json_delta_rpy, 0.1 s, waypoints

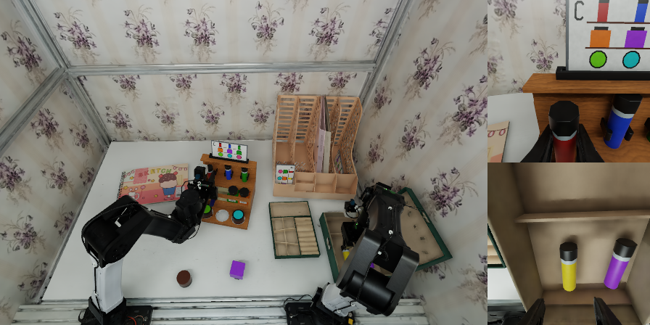R 180 -430 89, -10 1 -99, -1 -100 -1, 45. L 438 42 148, 98 -22 -1, -22 -98 1, 21. Camera -127 -76 873, 65 -1 -76, -2 -100 0

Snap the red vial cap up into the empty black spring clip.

{"right": {"position": {"x": -0.3, "y": 0.1, "z": -0.6}, "rotation": {"roll": 0.0, "pitch": 0.3, "yaw": -0.1}, "grip": 0.52}, "left": {"position": {"x": 20.5, "y": -5.8, "z": -1.7}, "rotation": {"roll": 0.0, "pitch": -0.4, "yaw": -0.4}, "grip": 0.00}}
